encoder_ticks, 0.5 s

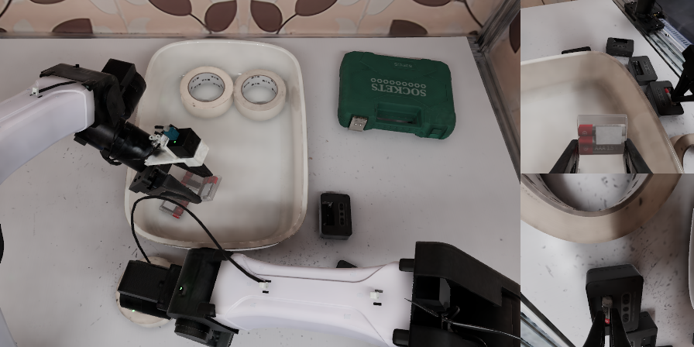R joints 74 113 80 -57 9 5, 125 33 48, 15 -4 -99, 92 -35 16, 3. L joints -17 114 83 -63 56 96, 299 67 128, -29 -78 -55, -94 35 0, 41. Camera 0 2 729, 47 -5 -88, -4 -100 4
2892,3335,2954,1399,2152,2101,3,1854,3345,2990,1329,2689,3138,41

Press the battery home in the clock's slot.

2889,3378,2925,1425,2132,2101,2,1854,3345,2990,1329,2689,3138,25
